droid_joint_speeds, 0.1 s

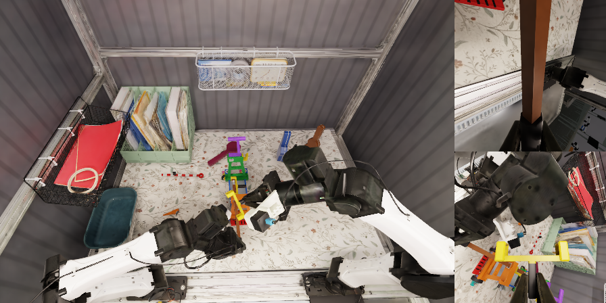R joints 58 76 99 -62 -16 -71, 143 6 383, 16 78 -60, 61 40 68, 7. L joints -66 56 49 -40 14 -72, 77 26 197, 3 -71 -71, 3 -71 71, 17. Camera -107 67 894, 63 -1 -78, -2 -100 0

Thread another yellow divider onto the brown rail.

[-0.28, 0.15, -0.03, 0.04, -0.10, 0.00, 1.00, 0.00, 0.00, 0.00, 0.00, 0.00, 0.00, 1.00]
